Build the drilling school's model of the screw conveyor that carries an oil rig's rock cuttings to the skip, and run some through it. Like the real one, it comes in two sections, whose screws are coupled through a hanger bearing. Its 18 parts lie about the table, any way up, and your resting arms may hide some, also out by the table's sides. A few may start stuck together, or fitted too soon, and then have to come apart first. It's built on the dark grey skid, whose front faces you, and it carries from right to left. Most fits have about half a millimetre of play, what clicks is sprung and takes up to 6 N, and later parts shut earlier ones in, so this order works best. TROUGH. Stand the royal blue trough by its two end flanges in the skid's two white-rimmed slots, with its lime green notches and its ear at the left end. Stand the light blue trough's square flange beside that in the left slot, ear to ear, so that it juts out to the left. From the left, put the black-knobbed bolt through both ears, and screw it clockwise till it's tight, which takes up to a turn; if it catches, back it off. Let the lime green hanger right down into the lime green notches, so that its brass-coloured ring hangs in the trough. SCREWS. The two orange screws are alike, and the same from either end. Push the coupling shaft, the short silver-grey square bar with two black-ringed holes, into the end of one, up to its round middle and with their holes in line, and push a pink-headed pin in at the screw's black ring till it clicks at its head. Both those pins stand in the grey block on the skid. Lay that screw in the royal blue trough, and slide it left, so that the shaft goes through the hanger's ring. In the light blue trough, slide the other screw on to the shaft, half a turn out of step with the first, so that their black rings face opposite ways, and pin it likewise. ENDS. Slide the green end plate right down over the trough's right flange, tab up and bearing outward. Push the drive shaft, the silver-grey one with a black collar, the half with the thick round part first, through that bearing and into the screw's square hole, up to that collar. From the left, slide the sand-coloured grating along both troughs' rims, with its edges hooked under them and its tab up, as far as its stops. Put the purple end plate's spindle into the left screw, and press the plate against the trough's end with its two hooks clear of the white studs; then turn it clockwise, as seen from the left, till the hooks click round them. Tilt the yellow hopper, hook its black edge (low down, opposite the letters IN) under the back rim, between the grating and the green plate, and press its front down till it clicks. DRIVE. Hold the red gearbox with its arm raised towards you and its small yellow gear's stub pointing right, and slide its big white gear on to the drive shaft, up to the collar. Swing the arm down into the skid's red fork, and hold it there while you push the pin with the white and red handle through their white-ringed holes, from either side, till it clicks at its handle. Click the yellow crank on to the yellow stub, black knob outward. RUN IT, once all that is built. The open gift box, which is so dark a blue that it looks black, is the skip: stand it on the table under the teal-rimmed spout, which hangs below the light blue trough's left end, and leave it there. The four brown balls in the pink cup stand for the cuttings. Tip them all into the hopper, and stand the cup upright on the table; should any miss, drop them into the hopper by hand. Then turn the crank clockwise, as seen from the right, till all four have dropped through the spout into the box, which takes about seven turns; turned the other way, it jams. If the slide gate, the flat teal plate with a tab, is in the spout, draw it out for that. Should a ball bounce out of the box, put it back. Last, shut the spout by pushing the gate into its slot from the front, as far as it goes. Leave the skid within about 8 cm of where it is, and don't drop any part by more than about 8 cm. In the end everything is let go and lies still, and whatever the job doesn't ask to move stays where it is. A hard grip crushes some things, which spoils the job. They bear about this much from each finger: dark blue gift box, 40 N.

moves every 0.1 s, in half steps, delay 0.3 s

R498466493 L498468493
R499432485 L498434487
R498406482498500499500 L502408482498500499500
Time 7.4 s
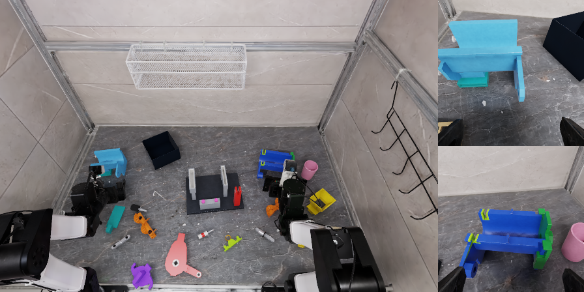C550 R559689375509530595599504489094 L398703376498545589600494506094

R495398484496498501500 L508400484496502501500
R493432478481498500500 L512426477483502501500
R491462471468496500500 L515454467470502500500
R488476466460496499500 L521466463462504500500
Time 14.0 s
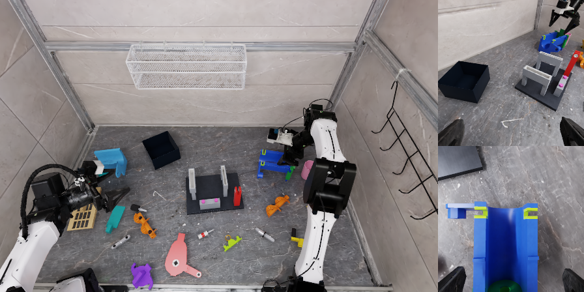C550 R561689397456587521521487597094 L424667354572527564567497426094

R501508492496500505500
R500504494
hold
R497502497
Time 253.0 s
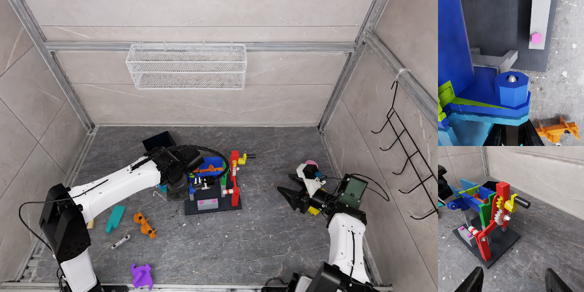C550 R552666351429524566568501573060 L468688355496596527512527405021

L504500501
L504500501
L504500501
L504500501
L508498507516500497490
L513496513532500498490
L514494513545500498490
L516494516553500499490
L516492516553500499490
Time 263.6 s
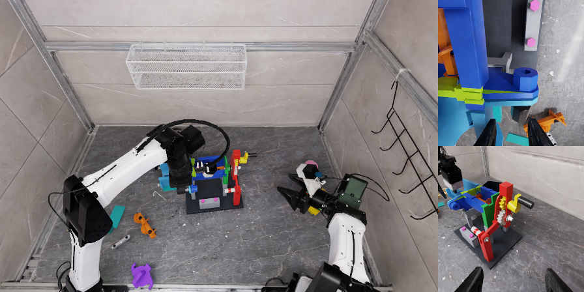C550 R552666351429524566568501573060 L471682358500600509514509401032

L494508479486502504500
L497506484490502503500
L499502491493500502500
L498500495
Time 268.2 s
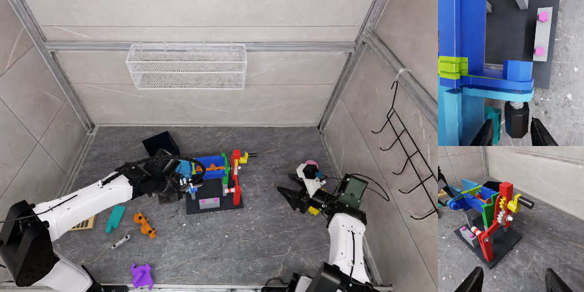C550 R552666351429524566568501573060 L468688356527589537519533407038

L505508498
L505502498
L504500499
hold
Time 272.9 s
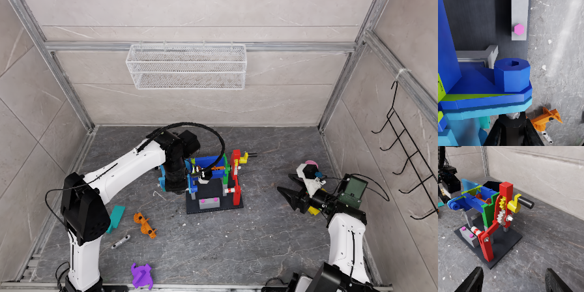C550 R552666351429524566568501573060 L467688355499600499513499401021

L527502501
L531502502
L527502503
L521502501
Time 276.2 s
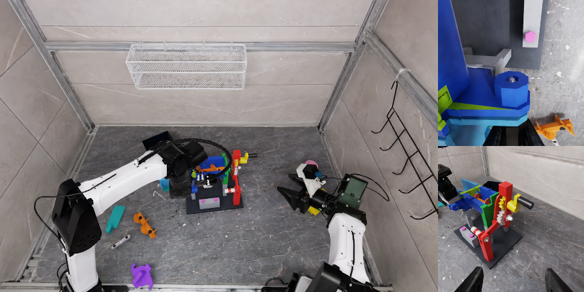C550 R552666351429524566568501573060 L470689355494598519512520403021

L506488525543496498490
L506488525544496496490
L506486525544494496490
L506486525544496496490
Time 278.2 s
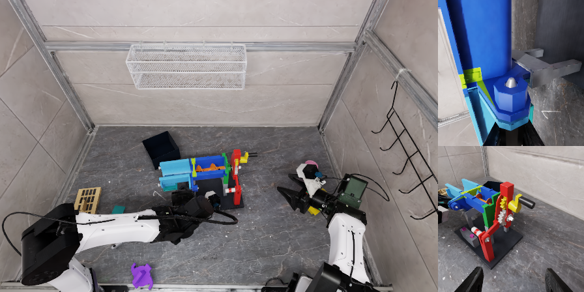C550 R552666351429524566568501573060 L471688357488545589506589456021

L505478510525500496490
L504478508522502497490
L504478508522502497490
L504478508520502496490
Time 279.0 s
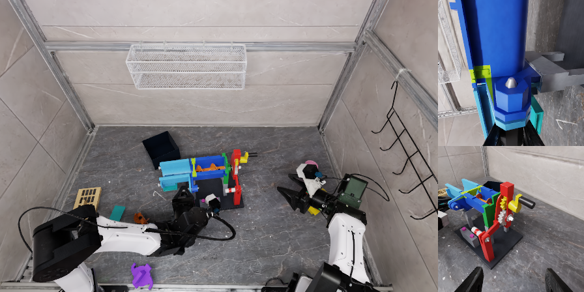C550 R552666351429524566568501573060 L471688358488522597504598478021

L502478505515502499490
L501478504515502499490
L501478504515502499490
L501478504513502498490
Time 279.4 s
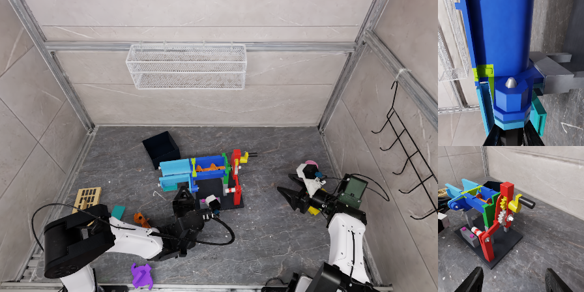C550 R552666351429524566568501573060 L471687358487514598503599487021

L501484504510502501490
L499492504508502503490
L499496504505504504490
L499496504
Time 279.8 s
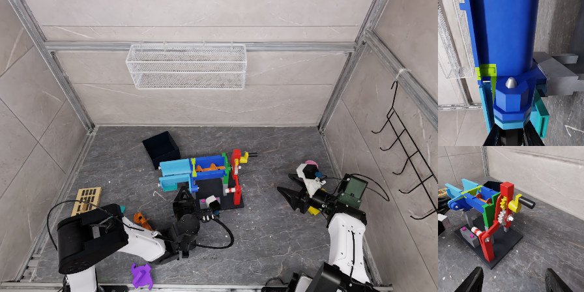C550 R552666351429524566568501573060 L471687358487508599502600493021

L499496504
L499496504
L499496504
L499496504
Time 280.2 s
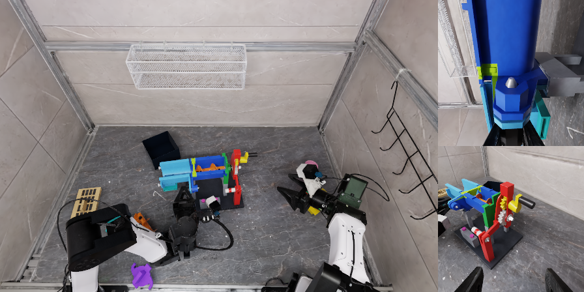C550 R552666351429524566568501573060 L471687358487505599503600496021

L499498504
L499498504
L499498504
L499498504
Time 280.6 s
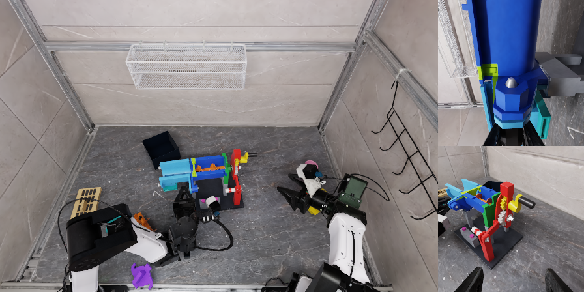C550 R552666351429524566568501573060 L471687358487504599502600496021

L499498504
hold
hold
hold
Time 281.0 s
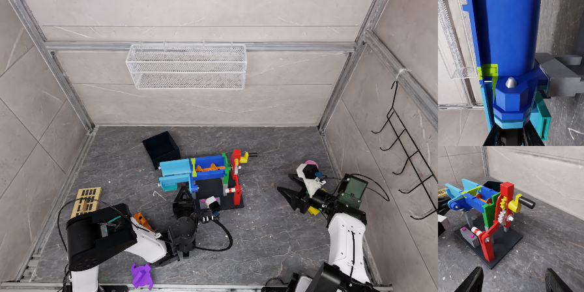C550 R552666351429524566568501573060 L471687358488504599502600496021

hold
hold
hold
hold
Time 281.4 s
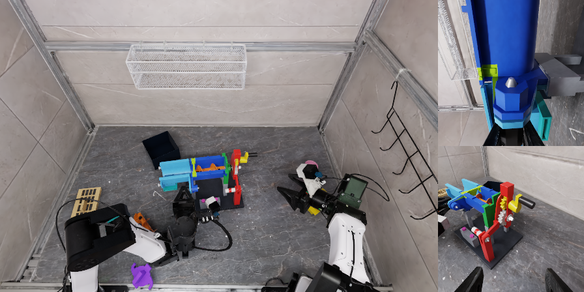C550 R552666351429524566568501573060 L471687358489505599500600495021

L500500500
hold
L501500498501500498524
L500500500501500498524
L498500499501498498521
L484498499503488499500
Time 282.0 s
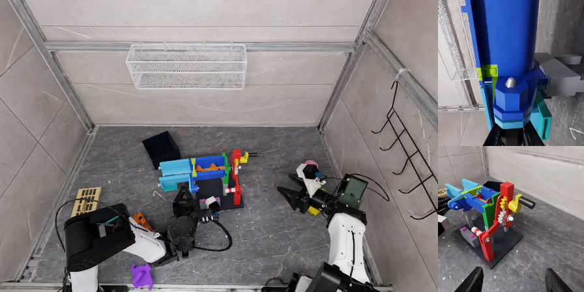C550 R552666351429524566568501573060 L471687358489505599500600495022

L475498498503484499500
L475498498503484499500
L477498499503484499500
L473504497500484500500
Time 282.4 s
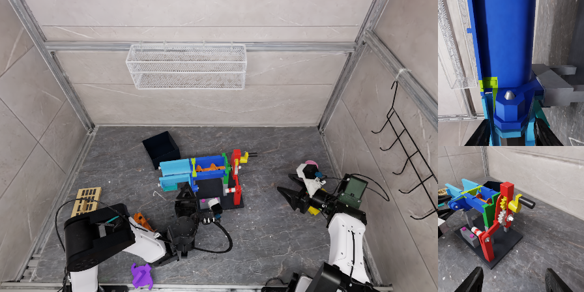C550 R552666351429524566568501573060 L475687358496505600500600495044

L473510497499484502500
L488516473494492504500
L501522448492500506500
L502520452487504506500
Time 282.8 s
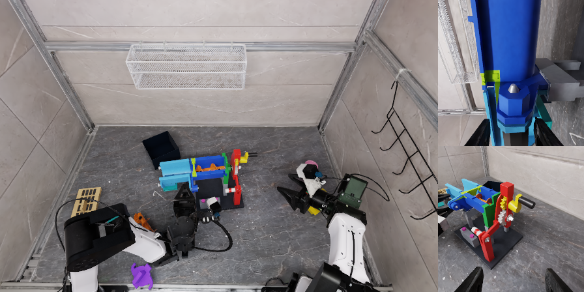C550 R552666351429524566568501573060 L473687358492505600501600496044

L491512470484502503500
L480510491480500502500
L479514499476500502500
L485518499470504502500
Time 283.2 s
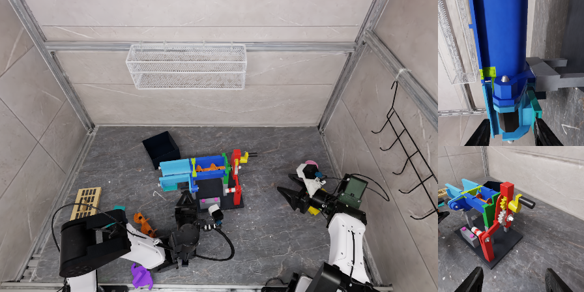C550 R552666351429524566568501573060 L474688352493507599500600493044

L489520501465506503500
L489522496459510503500
L487524494453512501500
L486522493448514499500
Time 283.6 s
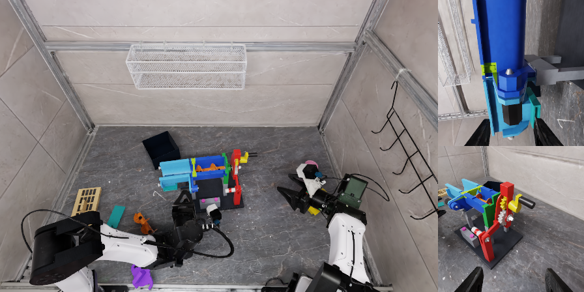C550 R552666351429524566568501573060 L473686351495517598502599483044

L488518492442514495500
L486516491439514492500
L487518489437516491500
L482522485436516491500
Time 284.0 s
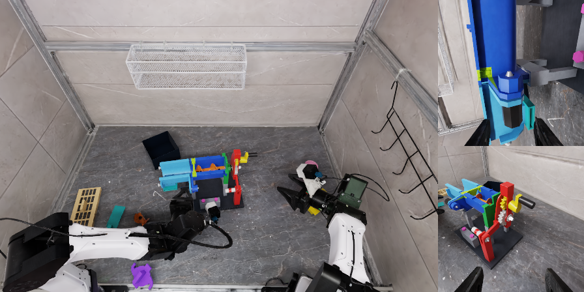C550 R552666351429524566568501573060 L474685351502535594504593465044

L481522481436516491500
L482520479436512491500
L482516477435510493500
L487512477435508493500
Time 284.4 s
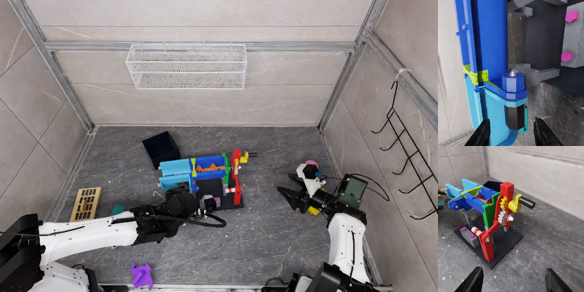C550 R552666351429524566568501573060 L473684352512558581507581442044

L487514477432506496500
L488522475429504497500
L486532472428502501500
L483532469425502502500
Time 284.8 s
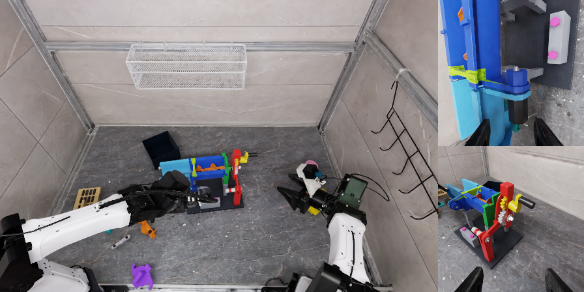C550 R552666351429524566568501573060 L472682353519573566509565425044

L484528467426502500500
L486522474430500499500
L486522474437500500500
L486522472447502501500
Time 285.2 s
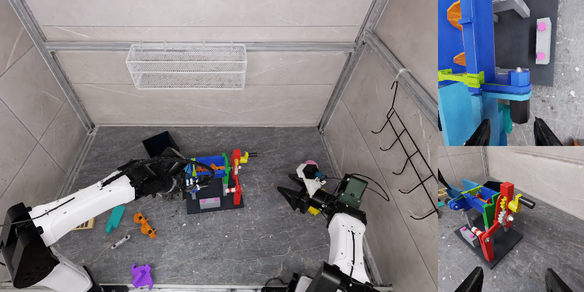C550 R552666351429524566568501573060 L472680355522587544511542410044

L485522470451504502500
L485518470453504503500
L488516479460502501500
L489516483466502501500
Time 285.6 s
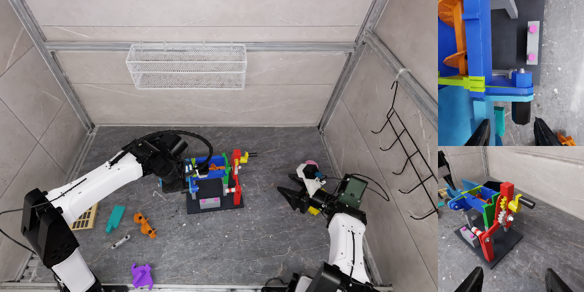C550 R552666351429524566568501573060 L472680357525595520514517402044

L489516488472500501500
L489514488478500503500
L489516488484500505500
L489516490486502504500
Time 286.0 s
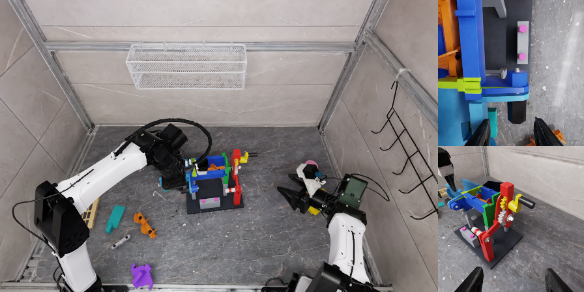C550 R552666351429524566568501573060 L472680356527596507513504401044

L489516490488502504500
L489516490488500504500
L489516490488500504500
L489514490490500505500
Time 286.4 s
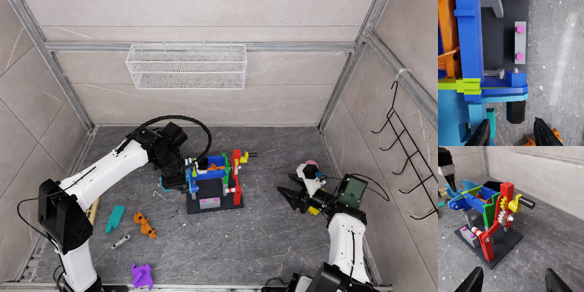C550 R552666351429524566568501573060 L472680356527596504513501401044

L492508493493500502500
L496502494
hold
hold
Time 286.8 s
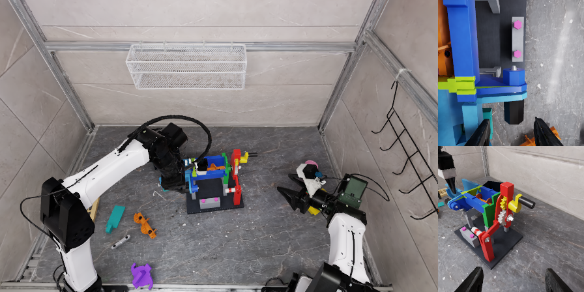C550 R552666351429524566568501573060 L471682356526597501513497401044

hold
L503510497497500501490
L506518496497502501490
L506524494496502501494
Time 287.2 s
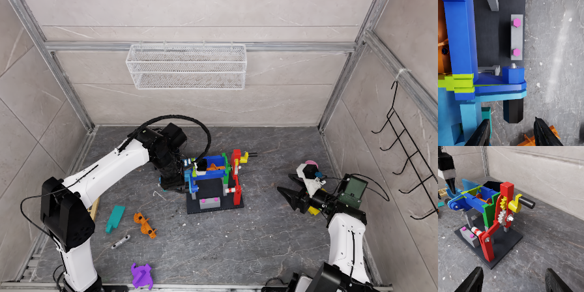C550 R552666351429524566568501573060 L471682356526597500513496401044

L506526494
L506530494
L510530497
L511530498
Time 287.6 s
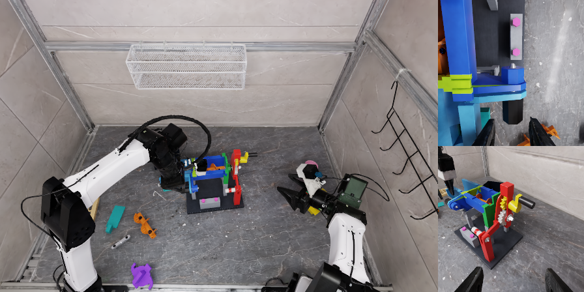C550 R552666351429524566568501573060 L471682355525597499513496401035

L511530498
L511524498
L510518497
L509512499
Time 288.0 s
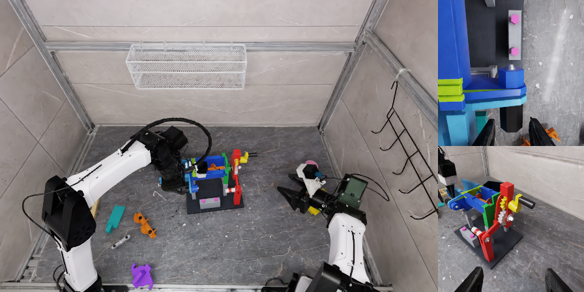C550 R552666351429524566568501573060 L471686355525597498513494401035

L508512501
L508512501
L508512501
L508512501
L506510502
L503506503
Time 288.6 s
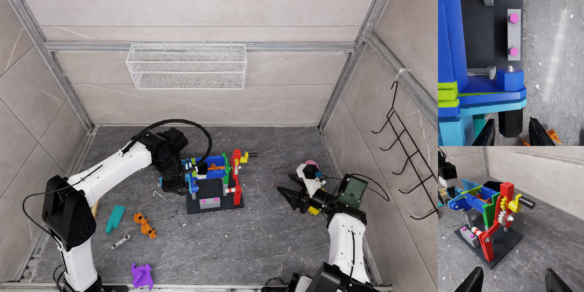C550 R552666351429524566568501573060 L471687355525597497513494401035

L501502504
L501500504
L501500504
L501500504
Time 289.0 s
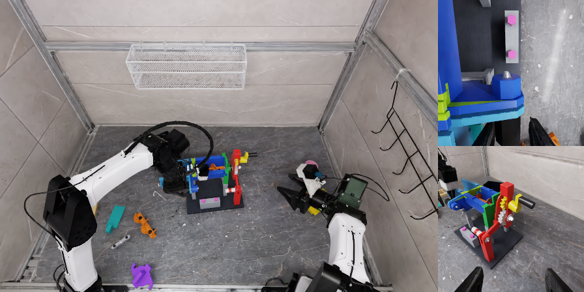C550 R552666351429524566568501573060 L472688354525597497513493401035

hold
L499500504
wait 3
L499500504502500501466
L499500502502500501466
L498500495499500502480
L498500495499500502480
L497500497499500502480
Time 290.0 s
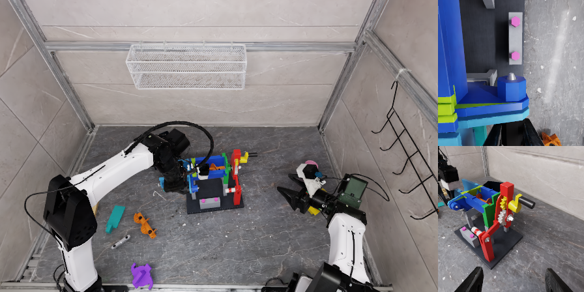C550 R552666351429524566568501573060 L472688355525597498513495401021

L498500495
L498500495
L497500497
L497500497
L498500495
L498500495
L499500496
L499500496
L499500496
L499500496
L499500496
L499500496
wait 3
L501498511515498501490
L504496525532496500490
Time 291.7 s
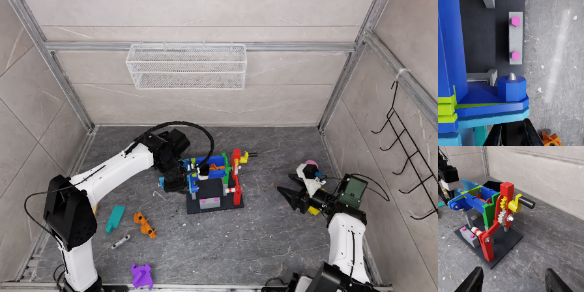C550 R552666351429524566568501573060 L472688355525597499513495401021

L505494523540496501490
L507490523542496502490
L506490525541496503490
L505488523541498503490
L505488523542496502490
